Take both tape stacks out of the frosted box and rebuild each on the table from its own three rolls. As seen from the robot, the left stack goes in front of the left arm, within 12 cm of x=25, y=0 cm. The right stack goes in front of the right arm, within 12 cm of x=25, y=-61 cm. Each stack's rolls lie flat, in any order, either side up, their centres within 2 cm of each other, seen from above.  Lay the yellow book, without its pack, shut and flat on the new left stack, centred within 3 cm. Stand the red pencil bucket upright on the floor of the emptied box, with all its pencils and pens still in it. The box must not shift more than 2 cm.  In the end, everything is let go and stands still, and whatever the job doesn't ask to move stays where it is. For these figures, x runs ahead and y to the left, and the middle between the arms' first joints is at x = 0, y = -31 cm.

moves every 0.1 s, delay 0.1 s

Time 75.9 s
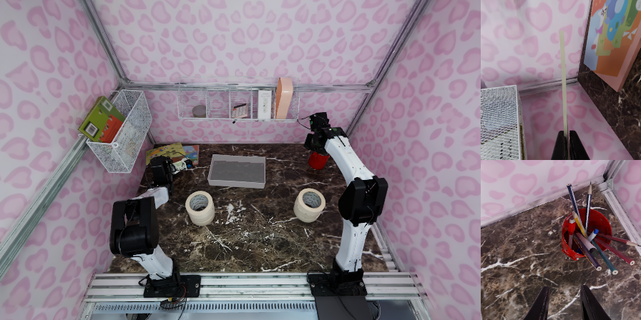C550 R587671412526580554590500456030 L413682400473530592509596472005

R509508522499507501500 L527485461505503499496
R508509516498506501500 L522483470505502499496
R506511512497505501500 L521481471506501499496
R504512509497504500500 L521482469506501499496
R502512512497503500500 L524486461505501499496
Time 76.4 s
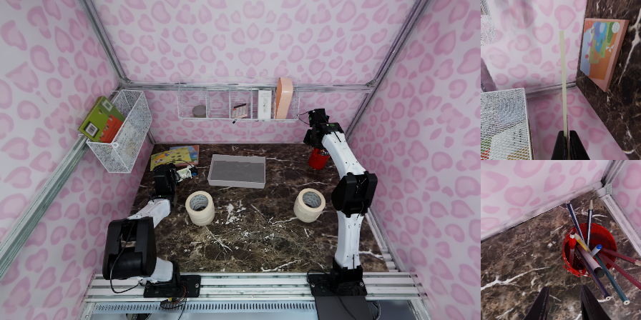C550 R589673420528580553587501452030 L422680388478529593508596472005

R502512509497503500500 L518487469505500499496
R502512505497502501500 L517486469505500499496
R503512501496502501500 L518489467504499498496
R503509502497502501500 L522491460504500498496
R502508503 L516491469504500498496
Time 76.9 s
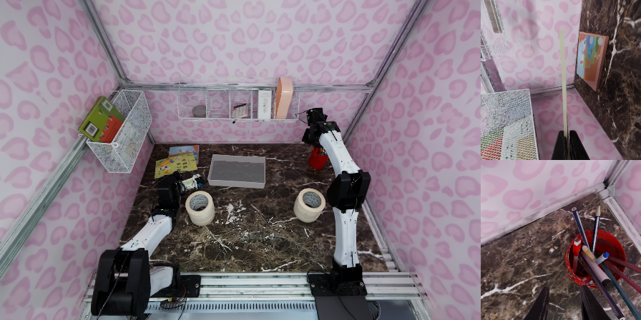C550 R590676425529580553587501451030 L431677376483527595507596473005

R500509499497502501500 L514492469503499498496
R500508497497501501500 L515496467502499498496
R500506497497501501500 L521497460
R500506497 L514497468502499498496
R500506497 L511498469502497498496
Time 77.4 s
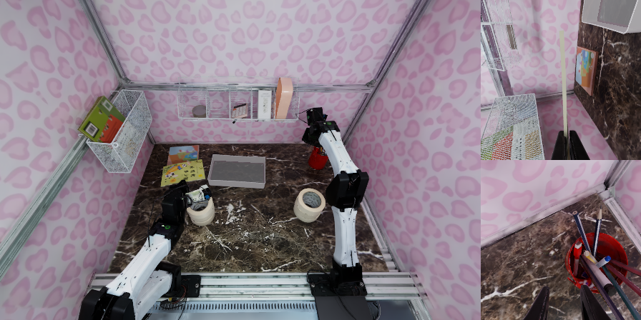C550 R590676426529580552587501450030 L443674362490524596506597476005

R500506498 L511502467501497499496
R500505498 L516503460501498499496
R500502499 L510501468501497498496
L504507472501494498496
L501513475500493499496
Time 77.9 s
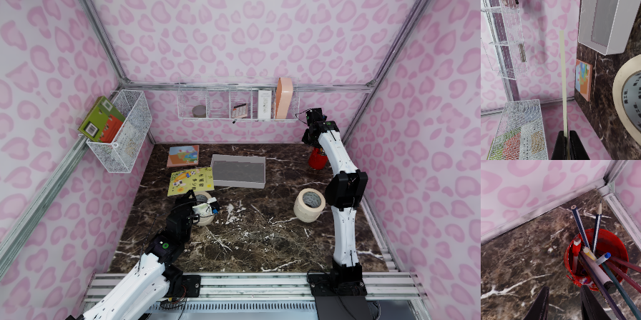C550 R590678425530581550586500450030 L451672350495523597506597478005

L502517476500493500496
L500513479501493499496
L496507483503492498496
L493503488504492497496
L492503491504493497496
